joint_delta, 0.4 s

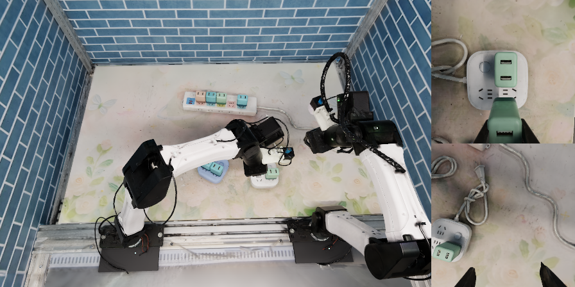R joints 3 60 64 -66 -5 -17, 242 -279 209, 45 12 -88, 34 -94 5, 60. L joints -62 114 96 -53 9 24, 185 -113 113, 1 -35 -94, -100 -2 0, 26. Camera -131 50 901, 46 -3 -89, -3 -100 1

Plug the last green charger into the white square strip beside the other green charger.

R498503506482494496499 L499510498501497505474
